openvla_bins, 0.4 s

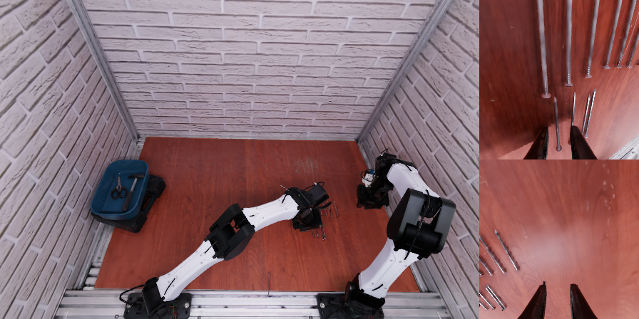R 482 182 915, -4 64 77, 96 23 -15, 22. L 280 264 915, 43 58 69, 90 -28 -33, 21. Camera 887, 3 -63 -78

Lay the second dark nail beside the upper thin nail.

128 128 128 128 128 128 63 121 115 105 126 128 129 63
